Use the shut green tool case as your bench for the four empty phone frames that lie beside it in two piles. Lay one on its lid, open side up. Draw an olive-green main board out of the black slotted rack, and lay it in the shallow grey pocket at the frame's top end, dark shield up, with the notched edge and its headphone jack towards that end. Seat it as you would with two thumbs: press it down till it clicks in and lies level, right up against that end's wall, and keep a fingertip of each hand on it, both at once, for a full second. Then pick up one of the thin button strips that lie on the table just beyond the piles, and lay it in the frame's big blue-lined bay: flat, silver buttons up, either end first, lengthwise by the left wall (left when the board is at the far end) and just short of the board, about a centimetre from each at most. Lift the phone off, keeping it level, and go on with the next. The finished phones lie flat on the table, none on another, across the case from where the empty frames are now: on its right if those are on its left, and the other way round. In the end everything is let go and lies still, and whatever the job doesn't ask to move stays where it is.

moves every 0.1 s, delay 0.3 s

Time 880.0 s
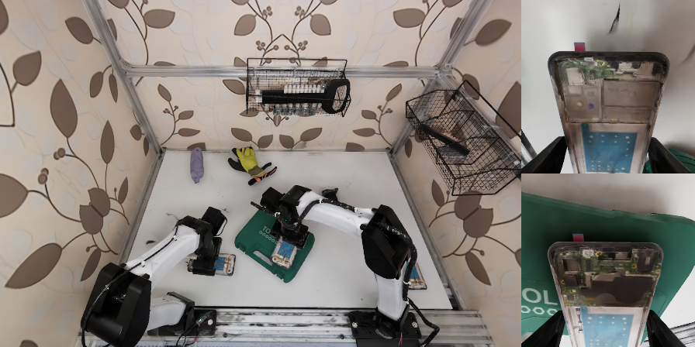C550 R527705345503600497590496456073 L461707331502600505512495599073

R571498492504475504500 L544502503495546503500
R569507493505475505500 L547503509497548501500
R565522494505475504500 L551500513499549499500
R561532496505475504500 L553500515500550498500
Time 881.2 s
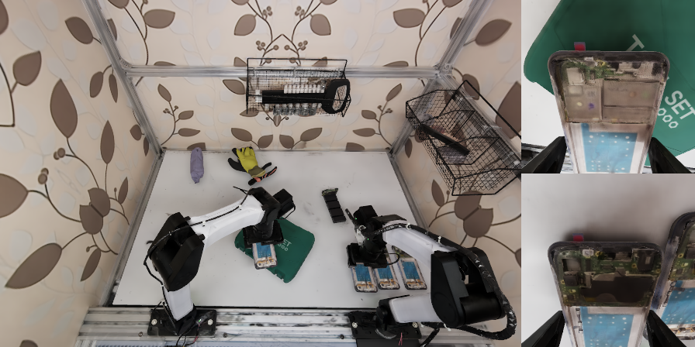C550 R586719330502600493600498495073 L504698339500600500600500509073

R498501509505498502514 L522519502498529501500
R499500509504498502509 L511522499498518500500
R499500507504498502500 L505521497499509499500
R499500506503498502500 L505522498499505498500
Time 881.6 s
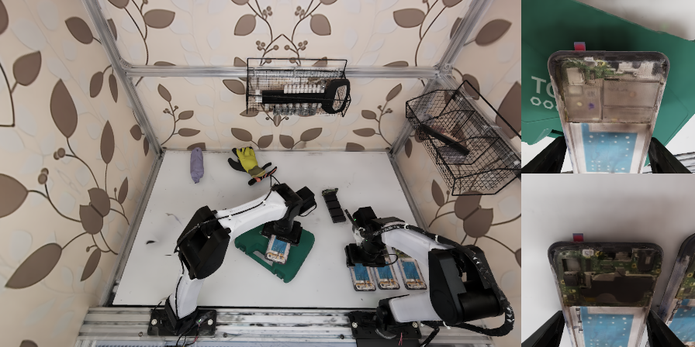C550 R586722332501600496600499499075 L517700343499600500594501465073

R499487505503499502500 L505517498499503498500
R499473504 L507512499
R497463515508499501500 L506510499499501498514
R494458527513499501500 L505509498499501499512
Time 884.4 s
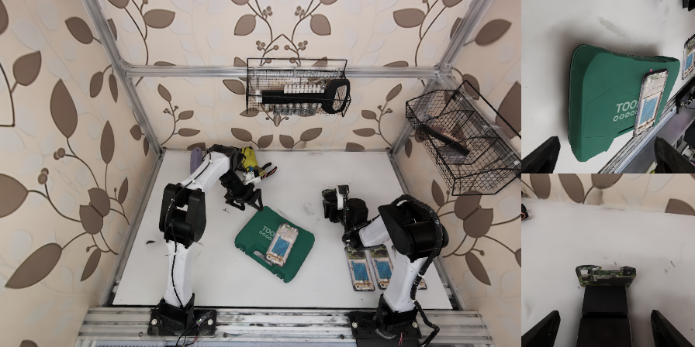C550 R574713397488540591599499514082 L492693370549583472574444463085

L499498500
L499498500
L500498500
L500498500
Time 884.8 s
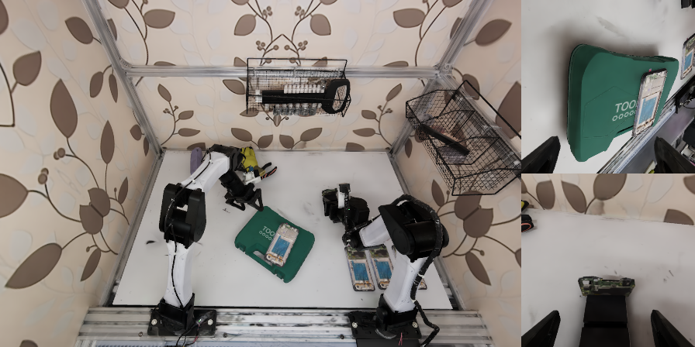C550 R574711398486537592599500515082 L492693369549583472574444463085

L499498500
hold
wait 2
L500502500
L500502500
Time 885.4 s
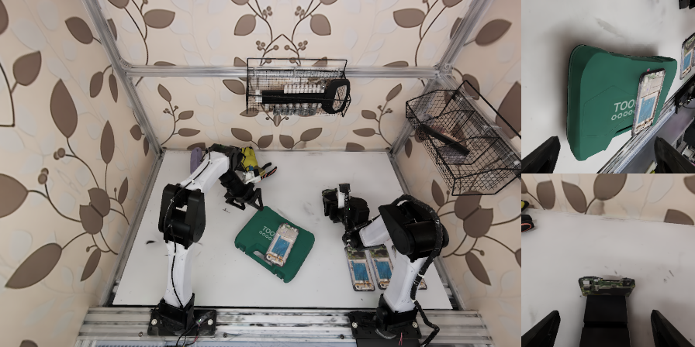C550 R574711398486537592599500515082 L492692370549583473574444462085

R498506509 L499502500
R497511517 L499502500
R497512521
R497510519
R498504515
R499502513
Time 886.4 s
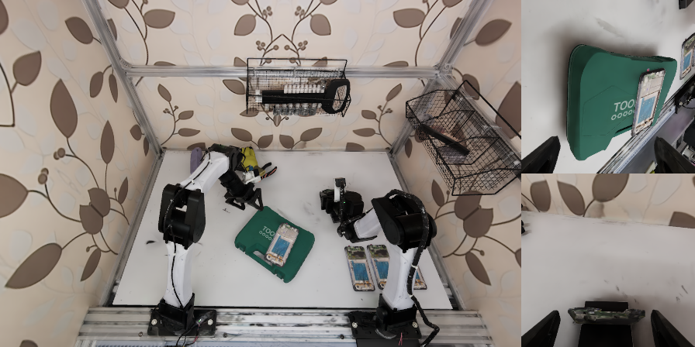C550 R572713407486535593599500515082 L492692369549583473574444463085

R500505499498500499490
R500504499498500500490
R500503499499500500490
R500503499499500500490
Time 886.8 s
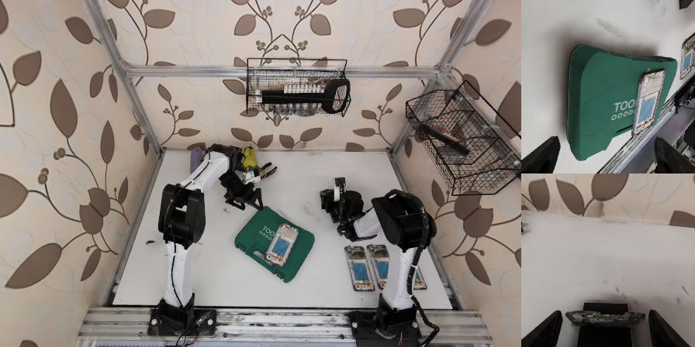C550 R572713407486536592599500515076 L492692369549583473574444463085

R500502500500500500490
R500501500500500500490
R500501500500500500495
R500501499500500500495
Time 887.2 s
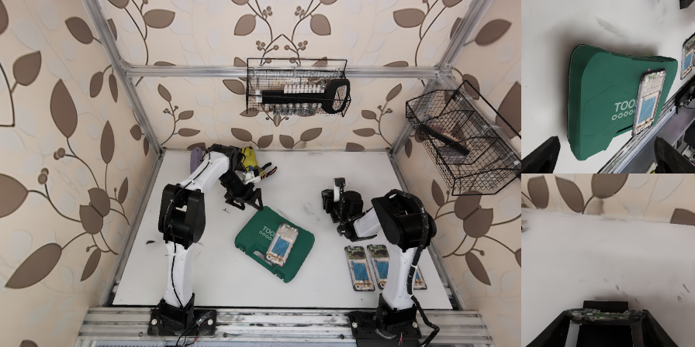C550 R572714407486537592599500515064 L492692369549583473574444463085

R500500498503500500495
R500498497506500500505
R500492497505500500500
R500486496504500500500
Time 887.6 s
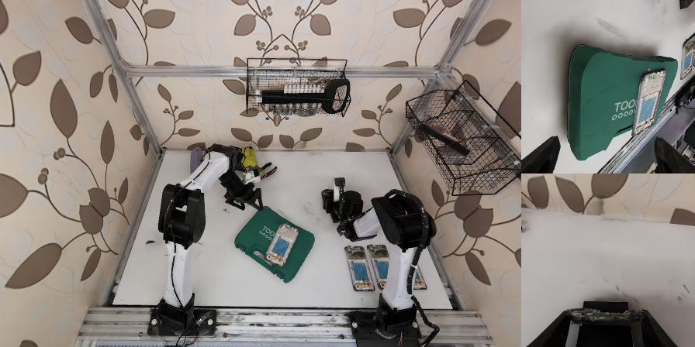C550 R572714407486537592599500515063 L492692369549583473574444463085

R500472495498500500500
R500458494494500499500
R497447489486501498500
R493446486478503497500
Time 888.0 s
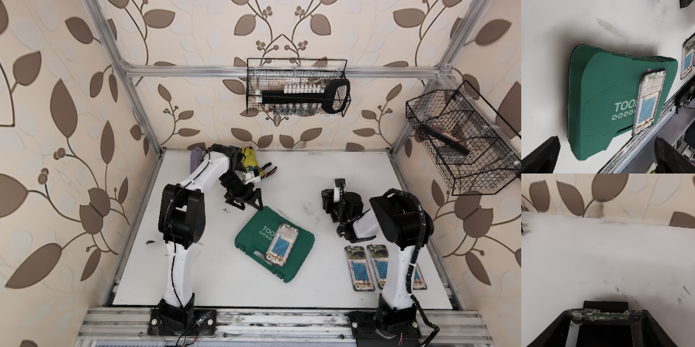C550 R572714407486535593599500515063 L492692369549583473574444463085

R484468477470506497500
R477494463463509496500
R473520450457512496500
R476528444456515495500
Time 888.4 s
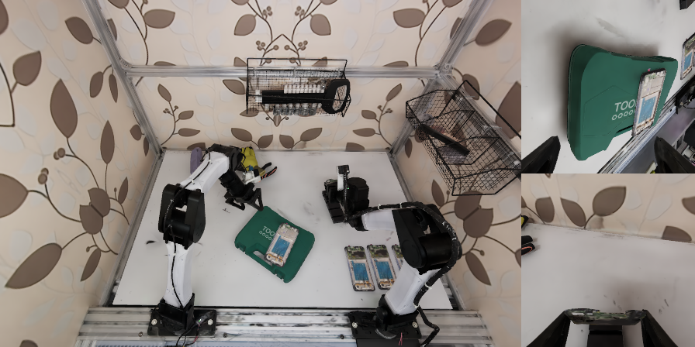C550 R571695407487542590599500514063 L492692369549583473574444463085

R480521445458517496500
R481517447460519496500
R482518446460519497500
R482517443460519497500
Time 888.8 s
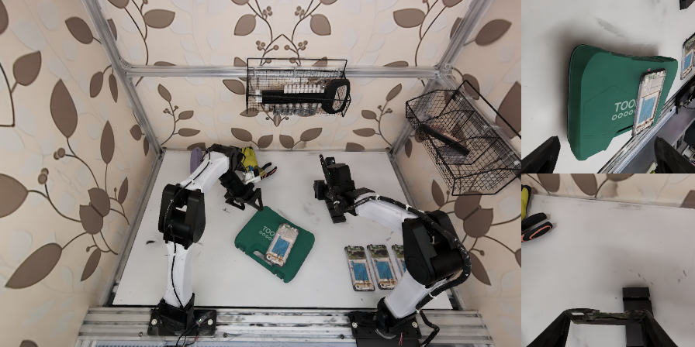C550 R558694399492570571600503509063 L492692369549583473574444463085

R482513441461518498500
R480509441461517500500
R477507440461516502500
R475505440461516503500
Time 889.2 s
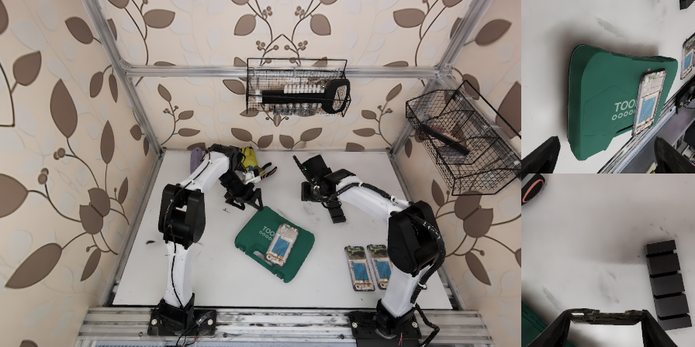C550 R548697389500590543600503493063 L492692369549583473574444463085

R474504439461516505500
R472502439461515506500
R471500439461515507500
R469499440461515508500
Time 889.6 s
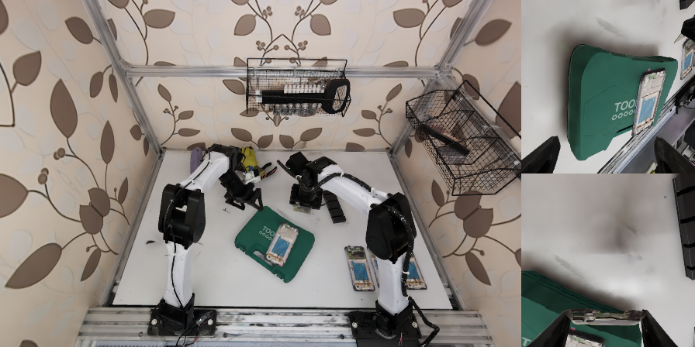C550 R538700378499599512598504479063 L492692369549583473574444463085

R478504449469512506500
R486509459476508503500
R495506470484505501500
R500504477489503499500
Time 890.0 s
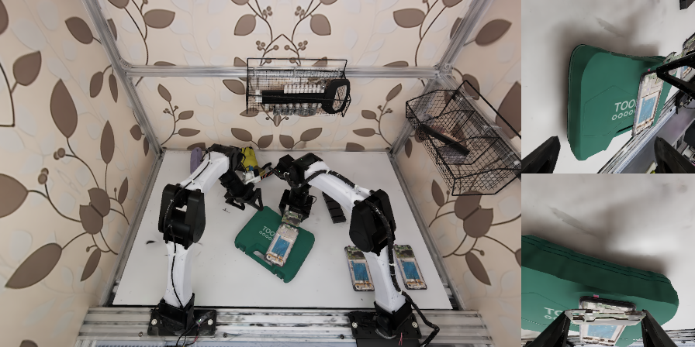C550 R527702366489598482594504465063 L492692369549583473574444463085

R502502481491501497500
R503500484493501497500
R503500485494500497500
R503499485494500497500
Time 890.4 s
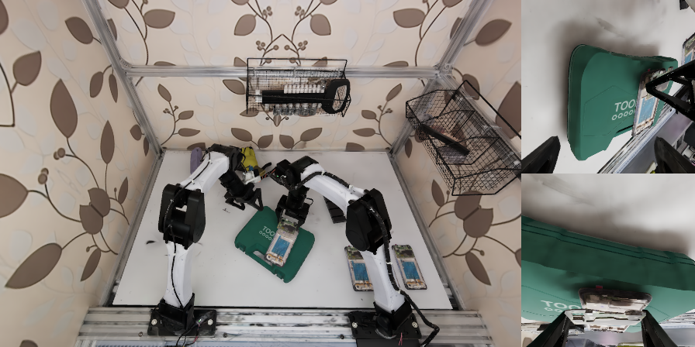C550 R524704361483594471591504459063 L492692369549583473574444463085

R503499487495500497500
R504499489496500498500
R504500493497500498500
R503499496
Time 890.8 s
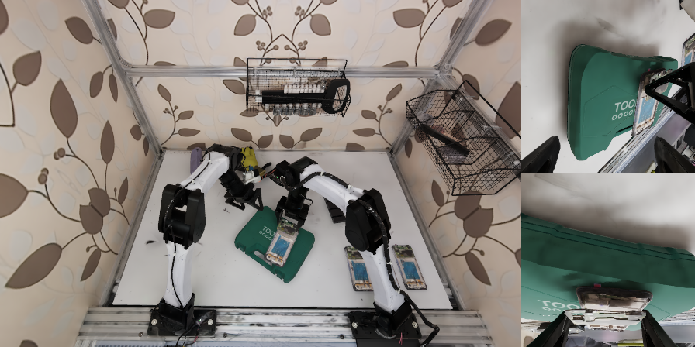C550 R524704359484594469591502459063 L492692369549583473574444463085

R501498500
R500498501
R499498502
R499498502
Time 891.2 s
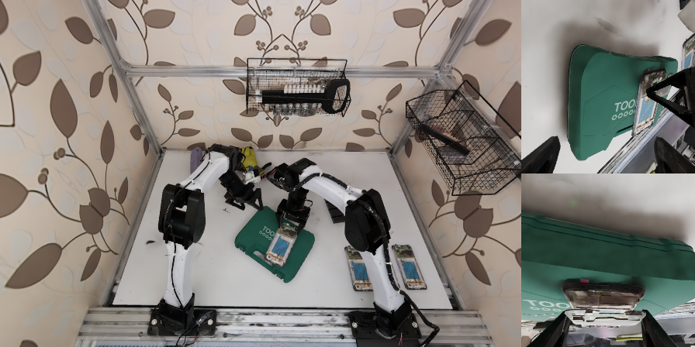C550 R525705357486593465591498459063 L492692369549583473574444463085

R499498502
R500498502
R499498502
R499498502
R499498502
R500498502
R500500504501501501500
R500502506501503501500
R500503506501503500500
R499504505
R499504504
R499504505
R499504504
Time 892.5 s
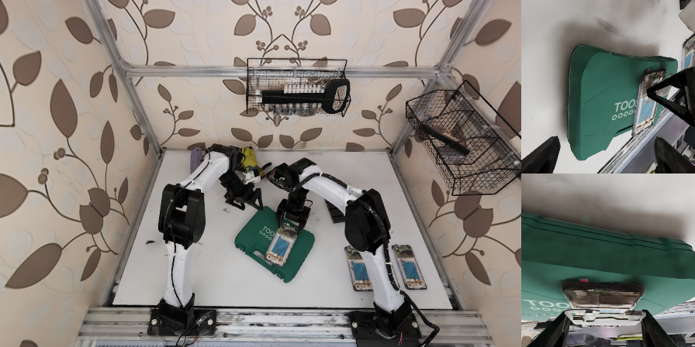C550 R525705357486593465591498458063 L492692369549583473574444463085

R499504504
R499504504
R500504503
R500504502
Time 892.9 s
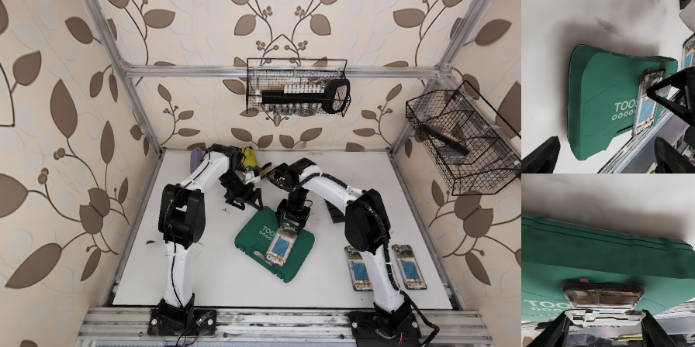C550 R525705357486593465591498458063 L492692369549583473574444463085

R501503501
R502503500
R502503499
R502503499
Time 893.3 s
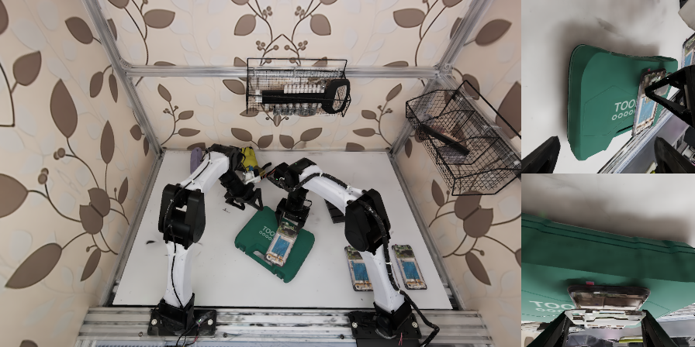C550 R524705358485593467590500457063 L492692369549583473574444463085

R502503499
R502502499
R501502500
hold
hold
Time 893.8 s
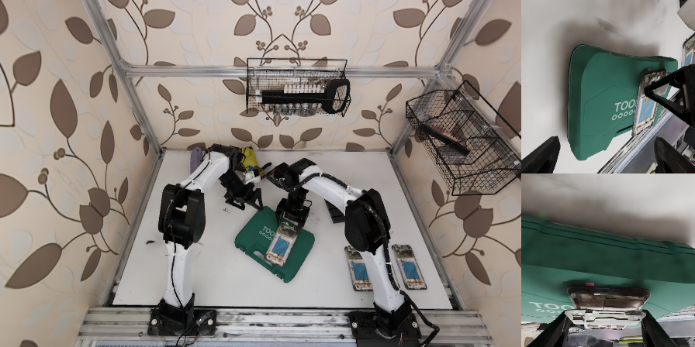C550 R524705358485593467590500457063 L492692369549583473574444463085

hold
hold
hold
R502499500
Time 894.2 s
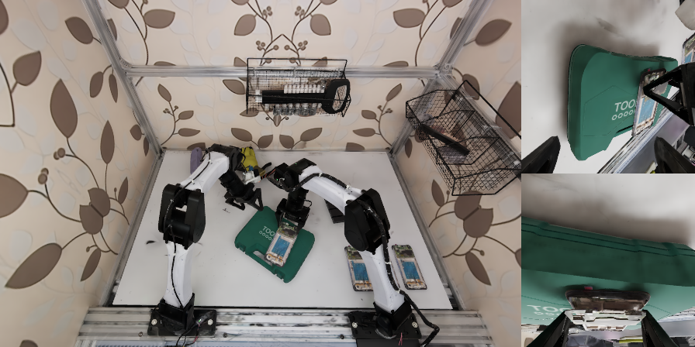C550 R525706358485593466590499457063 L492692369549583473574444463085

R503500500
R503500500
R502499500
hold
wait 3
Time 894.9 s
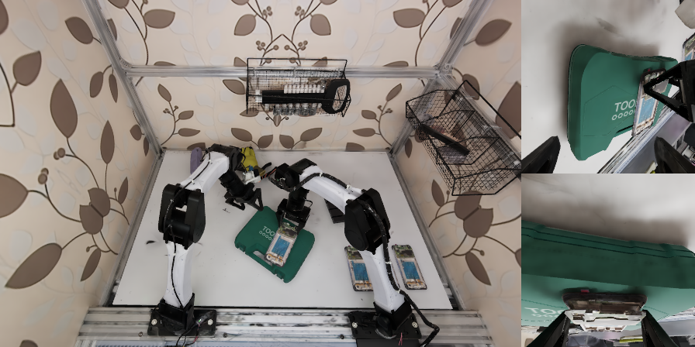C550 R525706358485593466590498457063 L492692369549583473574444463085

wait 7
R500498500500500501514 L501500500500500500460
R500499500500499501510 L501500500500500500460
R500499500500499501506 L500500500500500500460
L500500500500501500460
L500500500500501500464
L500500500500500500485
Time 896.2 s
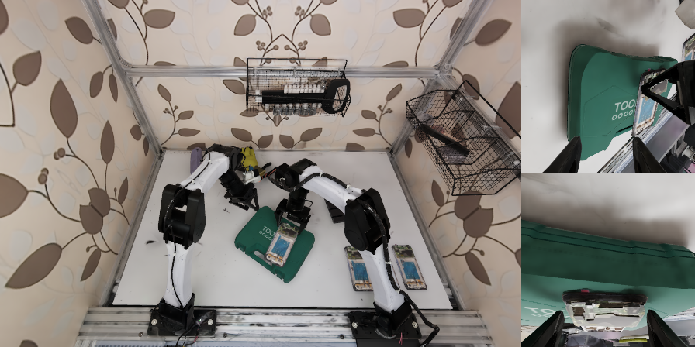C550 R525706358485593466590499457074 L492692369549583473574444463041

hold
hold
hold
R500486500
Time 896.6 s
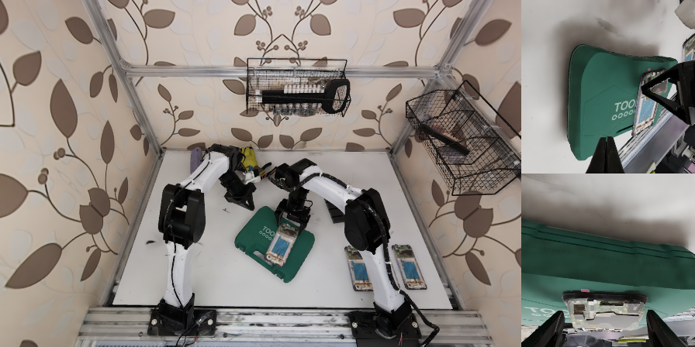C550 R525706358485593466591499457074 L492692369549583473574444463000

R500473500
R501475498509502506481
R503483496518503511481
R505493493524504515471 L514503494
R497495505531506519481 L528507487500501500500
R490497517535508521472 L540510481
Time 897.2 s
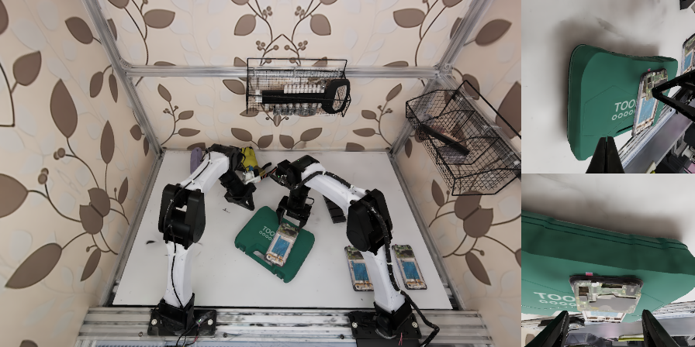C550 R527702356484593468590501457061 L492692369549583473574444463000

R488499520536510521481 L545508479
R487498522536511521471 L545504484504500498500
R487495523536513522481 L543500487505498497500
R484492526529510517495 L544497489506498496500
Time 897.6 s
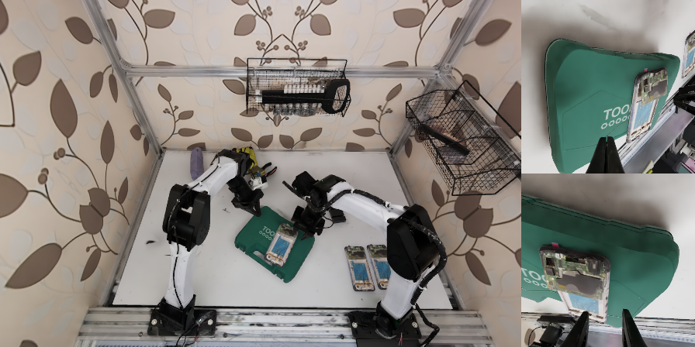C550 R532701349469595489587523456024 L500697364546583469574444463000

R481490527521507513500 L545496488506498496500
R480489529515504509500 L532492494506498496500
R485494522510503506500 L519489501505497496500
R489500514506503504500 L508493505504497497500
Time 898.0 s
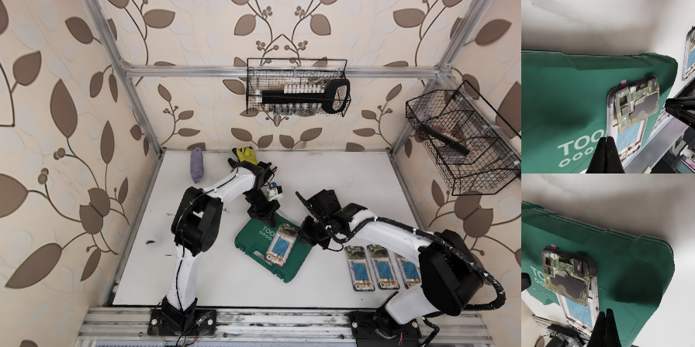C550 R534704348456589515578545457000 L513702357545583467574445461000

R491504511505502502500 L503497507504497497500
R492506509504502502500 L503502505504498497500
R492507509504502501500 L503505504504498497500
R491508509503502501500 L502504504504499497500
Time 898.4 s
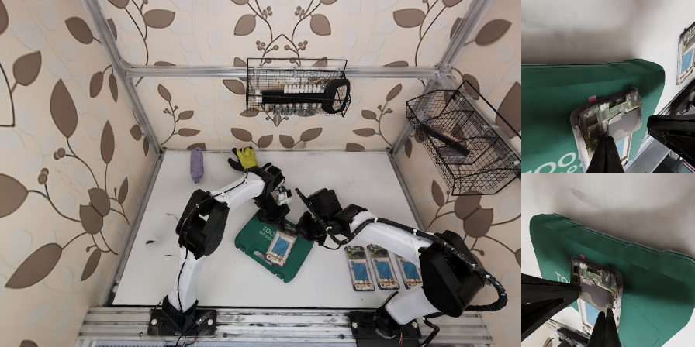C550 R531702352452585522575553459000 L519703354545583468574445461000

R491508509503502501500 L501505504504499498500
R492509508503502501500 L499505504504499499500
R494510507503501501500 L497508503503499499500
R495511506503501501500 L497508503503499500500
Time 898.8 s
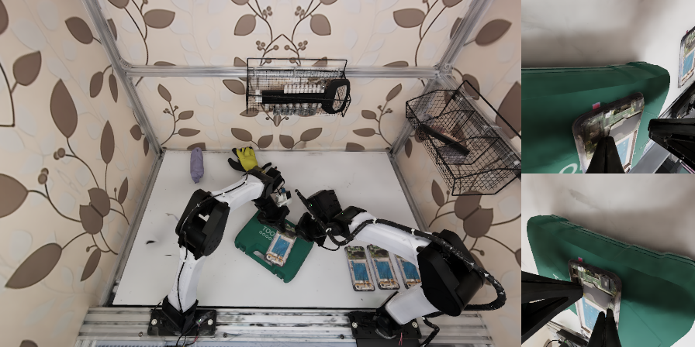C550 R531704353452585523574553459000 L520705354547583469573444462000

R495511506503501501500 L497508503
R494508507504501501500 L497508503503500502500
R493505508504501502500 L497507503503499502500
R493504508504501502500 L496507503503499502500
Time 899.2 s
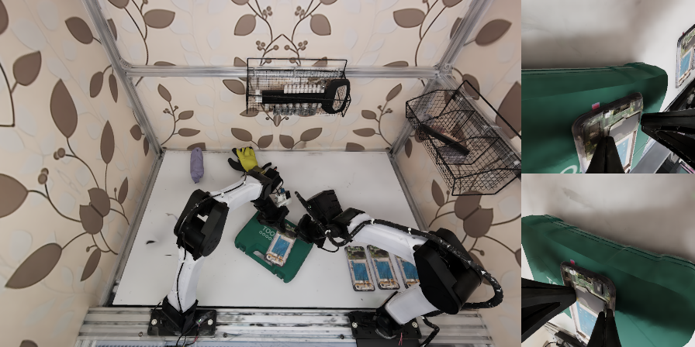C550 R531706352452585522575552459000 L520705354549581469572442462000

R493504508504501502500 L497507503503499502500
R493504508504501501500 L497507503502500503500
R493504508504501501500 L497507503502500503500
R493504508503501501500 L497507503502500503500
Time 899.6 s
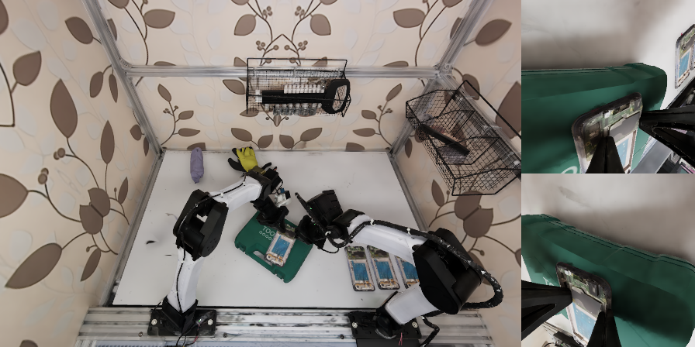C550 R531707352452585522574553459000 L520705354550581470571441462000

R493504508503501501500 L497507503501500503500
R493504508504501501500 L497507503501499503500
R493504508504501501500 L497507503501499503500
R493504509504501501500 L497507503501500503500
R493504508503501501500 L497506503502500503500
R493504508503501501500 L497507503502500503500
R493499508503501501500 L497507503501499503500
R493494508503501501500 L497507503501499503500
R493489509503501501500 L497507503501500503500
R493484509504501501500 L497507503502500503500
R492486510504501502500 L497507503502500503500
R490489512505501502500 L497507503501499503500
R490491512505501502500 L497507503501500503500
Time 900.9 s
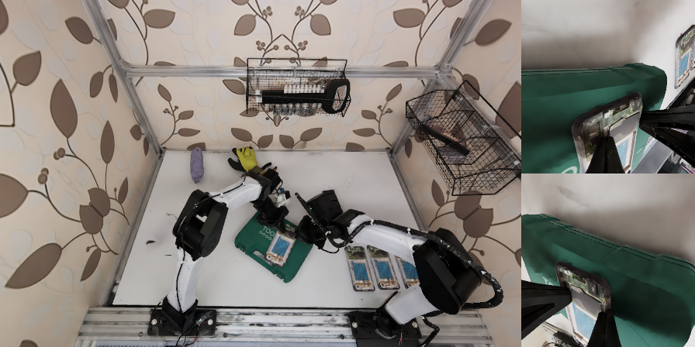C550 R531707352453585522575552459000 L520705354551581470571441462000

R490491512505501502500 L497507503501500503500
R490491512505501502500 L497507503502500503500
R491491511505501502500 L497507503502500503500
R491494511504501502500 L497507503501499503500
R492498510504501502500 L497507503502499503500
R494504508503501502500 L497507503501500503500
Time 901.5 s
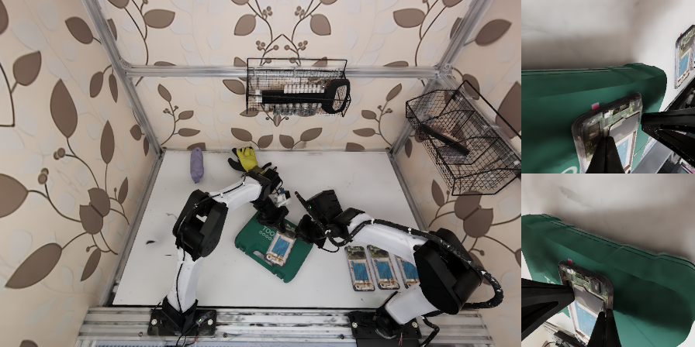C550 R531706352453585522575552459000 L520705354551581470571441462000

R495509506 L497507503502500503500
R496511504 L497507503502500503500
R498514502 L497507503501500503500
R499513500 L497507503501500503500
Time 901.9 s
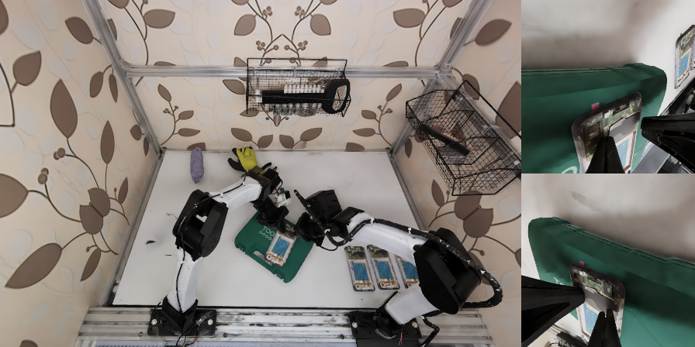C550 R530705354452584524574554460000 L520705354551581470571441462000

R500511500 L497507503501500503500
R499509500 L497507503501500503500
R499508500 L497507503502500503500
R500508500 L497507503501500503500
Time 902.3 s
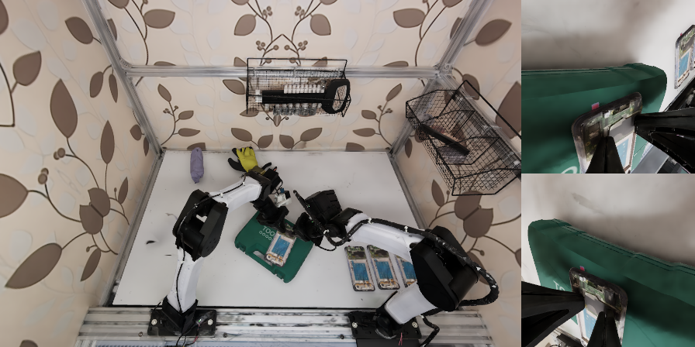C550 R529706355451583525574555461000 L520705354551581470571441462000

R500508499 L497507503501500503500
R500508499 L497507503502500503500
R501507498 L497507503502500503500
R502506498 L497507503501500503500
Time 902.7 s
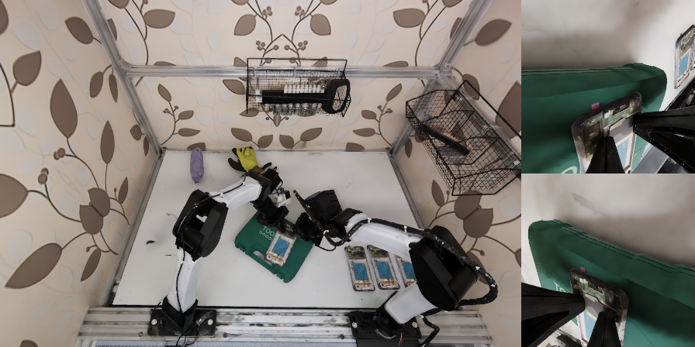C550 R529706355451583526573556461000 L520705354551581470571441462000

R503506497498501498500 L497507503501500503500
R503506496498500498500 L497506503501500503500
R503506496498500498500 L497506503501500503500
R503506496498500498500 L497506503501500503500
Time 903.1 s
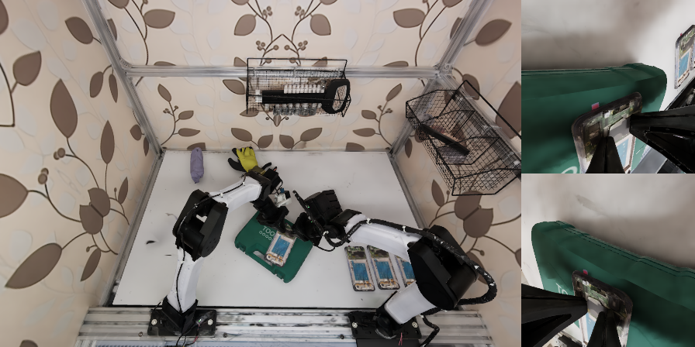C550 R528706356450582527572557461000 L520705354551581470571441462000

R503506496498500498500 L497506503
R503506496498500498500 L497506502
R503505497498500498500 L497506502
R503505496498500498500 L497506503
R503505497498500498500 L497506503
R503505497498500498500 L497506503
R503505497498500498500 L497506502
R503505496498500498500 L497506502
R503505496498500498500 L497506503
R503505497498500498500 L497506503
R503505497498500498500 L497506503
R503505496498500498500 L497506502
R503505496498500498500 L497506502
R503505497498500498500 L497506502
R503505497498500498500 L497506503
R504493496498500498500 L497493504
R505480495498500498500 L497480505
R512470492 L490472509502494504514
R519460489 L485464509501488504506
R536460482 L471467514501475506505
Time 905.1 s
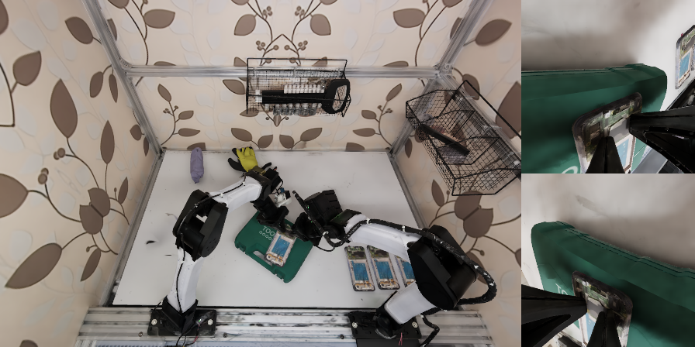C550 R528707356450582527573557461000 L520705355549582471572443461000

R549461478505499504500 L456469521503463509500
R559467473506499505500 L449471525504455510506
R560473468505497505500 L450473529505452510506
R535476478505494505500 L454476532504451511507
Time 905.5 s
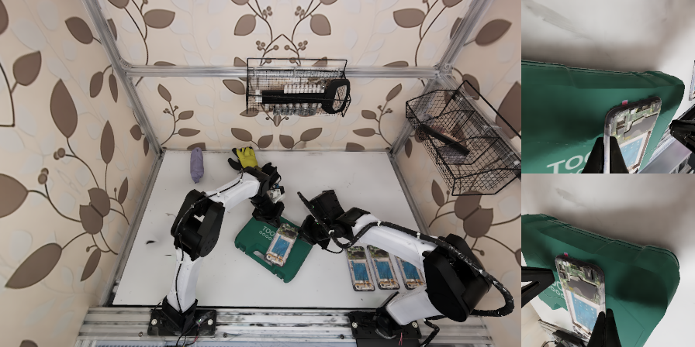C550 R537703349456587522575549456000 L513704359541589480584455469004

R512479489505493506500 L453479531502450511500
R495481498505492506500 L451480529499449511506
R491482503506494506500 L450479528497449510500
R491481505507495506500 L450478528494449510506
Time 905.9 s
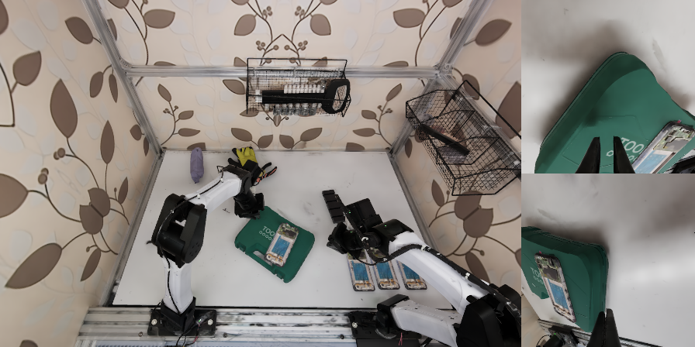C550 R557699341458587525573549453000 L495703368527596500596473511012

R491481507507496507500 L450483527491449509500
R493481508507497506500 L455501518488454507505
R494483508507498505500 L460514509487459505500
R495485509506499504500 L477528499490472502500
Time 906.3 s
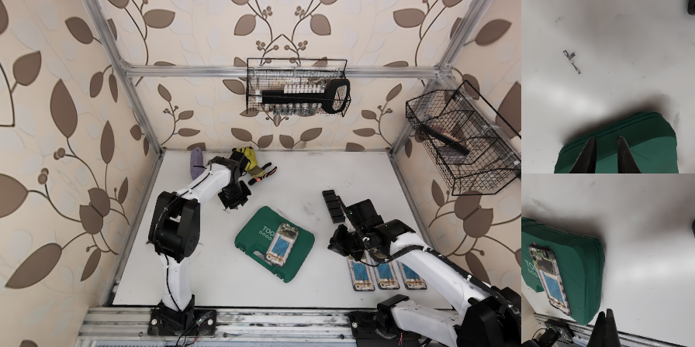C550 R556699339456587521575549455000 L479700380510599509581487556019

R497490508505500502500 L493535496494483499500
R499495506503501501500 L504521495498492496500
R500499503 L509507498500496495500
R501500502 L510494503502497494500
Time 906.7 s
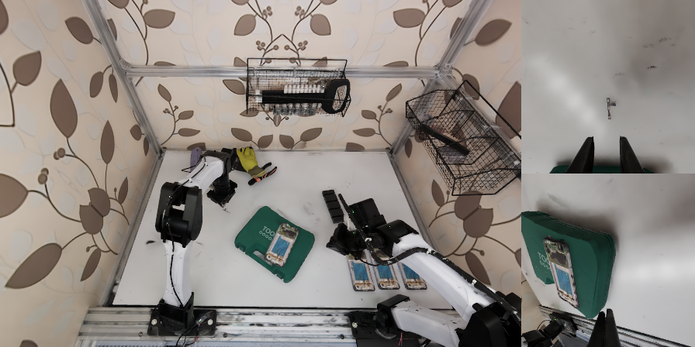C550 R554696339452584524574554460000 L466709386497600500555502583022

L510489502502498494500
L510489500501499494500
L509489499501499494500
L509490498500499494500
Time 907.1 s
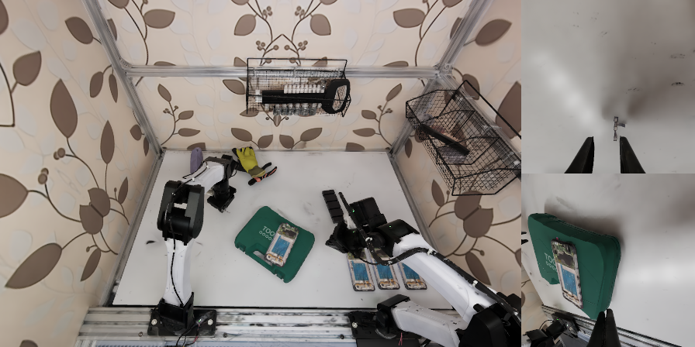C550 R554695340451583525574555461000 L465716385496600499552503586022

L508490499501499495500
L506490499501500496500
L504490500
L502491500
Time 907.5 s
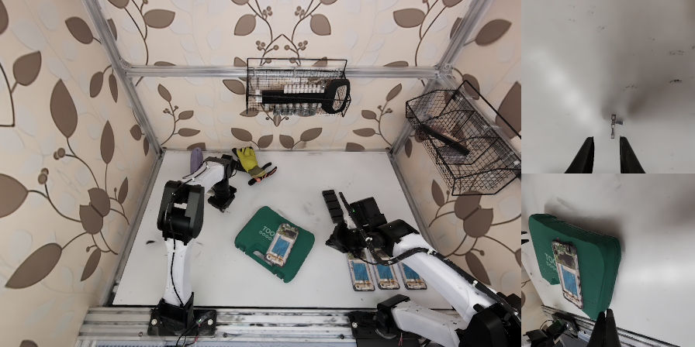C550 R554695341451583526574555461000 L466716385498600498551502586022

L500493500
L500497500
hold
hold
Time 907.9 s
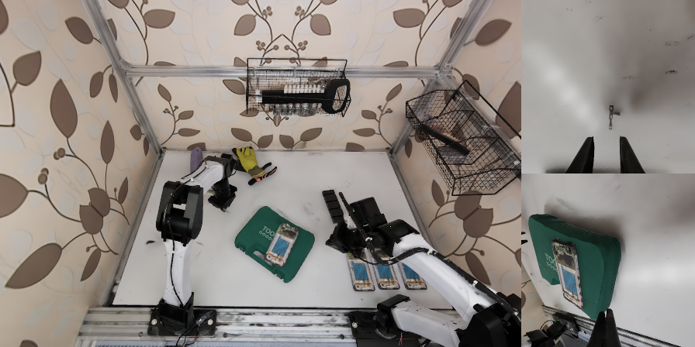C550 R554695341451583526573555461000 L467714385501600499550500586022

hold
L501508502500499501500
L502515502
L502520503
L502525503500498501500
L500528500
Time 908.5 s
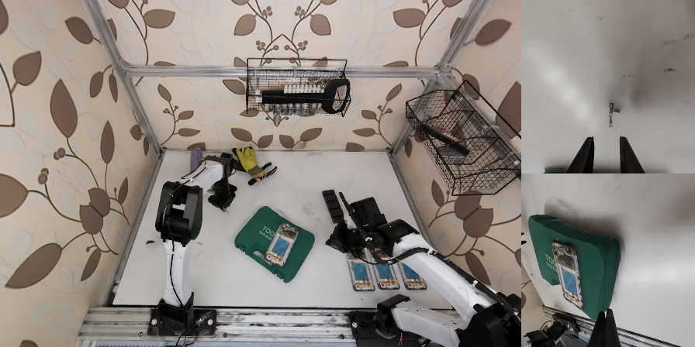C550 R554695341451583526573555460000 L467713385502600499550500586022

L499530498497498502500
L498528497497499502500
L498525497497499502500
L498522496497499502500
